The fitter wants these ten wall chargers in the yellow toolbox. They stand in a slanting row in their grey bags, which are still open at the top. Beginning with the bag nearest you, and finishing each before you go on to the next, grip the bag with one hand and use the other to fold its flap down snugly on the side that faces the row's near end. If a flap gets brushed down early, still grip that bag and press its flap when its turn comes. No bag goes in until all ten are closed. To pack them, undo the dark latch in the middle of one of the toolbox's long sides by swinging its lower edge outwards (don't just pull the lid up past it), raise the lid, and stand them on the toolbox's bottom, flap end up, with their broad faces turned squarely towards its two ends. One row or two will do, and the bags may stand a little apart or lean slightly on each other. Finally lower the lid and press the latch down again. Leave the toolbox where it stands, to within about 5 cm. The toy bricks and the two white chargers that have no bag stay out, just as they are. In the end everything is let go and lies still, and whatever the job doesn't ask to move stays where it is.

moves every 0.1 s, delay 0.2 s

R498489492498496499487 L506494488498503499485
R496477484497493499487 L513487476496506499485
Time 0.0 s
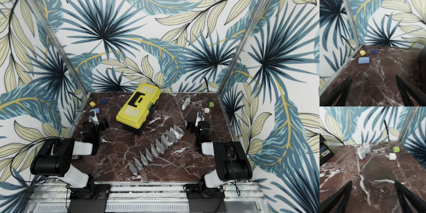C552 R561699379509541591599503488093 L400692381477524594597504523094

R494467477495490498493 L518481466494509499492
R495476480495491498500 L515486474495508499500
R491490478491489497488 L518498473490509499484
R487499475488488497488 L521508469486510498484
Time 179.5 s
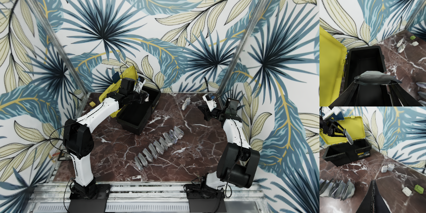C552 R557666381439539570576501565000 L476665410541559570586501449058

L499508539498492500490
L498522530495493501490
L496534520493494502490
L496537515493495503490
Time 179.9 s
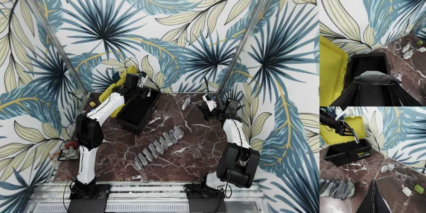C552 R557666381439539570576501565000 L478668421538559571588501453058

L496540513493495503490
L495537511494496503490
L496533509494496502490
L496527508496497501490
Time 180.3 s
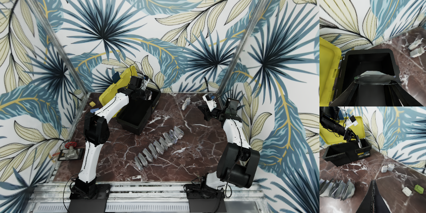C552 R557666381439539570576501565000 L479681425534566567589500455058

L495514508498497501490
L496511508499497500490
L496509509500497500490
L497511509500497500490
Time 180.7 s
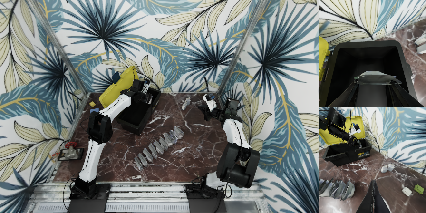C552 R557666381439539570576501565000 L479691426532570564589500455058

L497511509500497500490
L497508510501497500490
L497504511502497499490
L498502512502497499490
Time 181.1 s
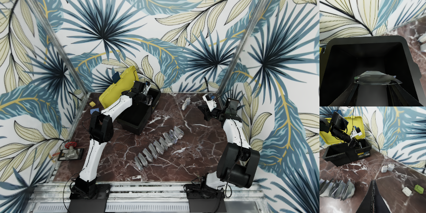C552 R557666381439539570576501565000 L479696426531572562589500455058

L498502512503497499490
L498501511503497499490
L497500509502497499490
L496500508502497499490
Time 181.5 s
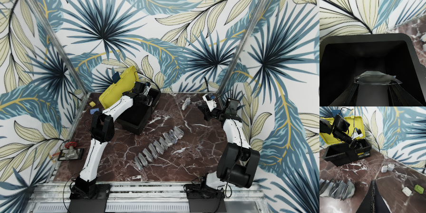C552 R557666381439539570576501565000 L479698427531573562590500455058

L496500508501497499490
L496500508502497499490
L496500508501497499490
L496499506501497500490
L498498505
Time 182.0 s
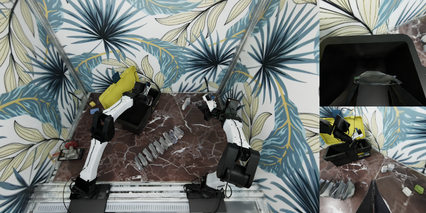C552 R557666381439539570576501565000 L479698428531572562590500456058

L499497502
hold
hold
L501502498
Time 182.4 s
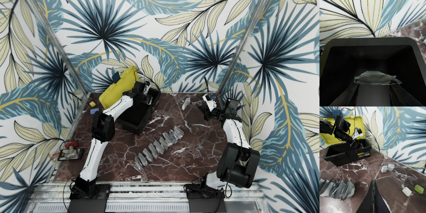C552 R557666381439539570576501565000 L479697430529571564591500458058

L501502498
L501502498
L501502498
L500502498
L500502499
hold
L502506503
L504510508
L503509508
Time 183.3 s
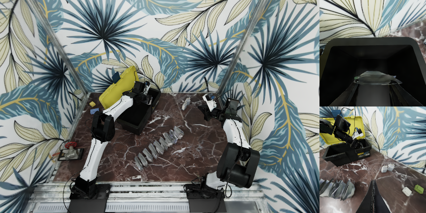C552 R557666381439539570576501565000 L478698430529571564591500458058

L502510506
L502508504
L503505506
L502503505
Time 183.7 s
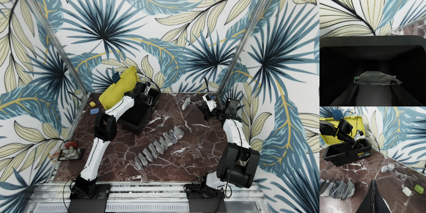C552 R557666381439539570576501565000 L479702432529572563591500458058

L502504504
L502505503
L502504503
L501504503
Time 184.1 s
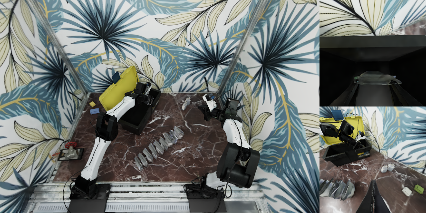C552 R557666381439539570576501565000 L480703433529572563591500458058

L501503504
L502501503
L501501502
hold
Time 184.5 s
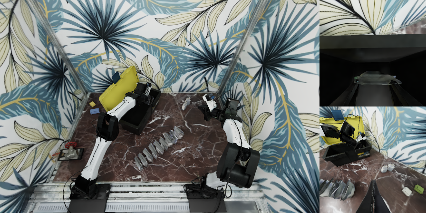C552 R557666381439539570576501565000 L480705434529572563591500458058

hold
L501501500501501499517
L501501500501501499517
L501501500500501500513
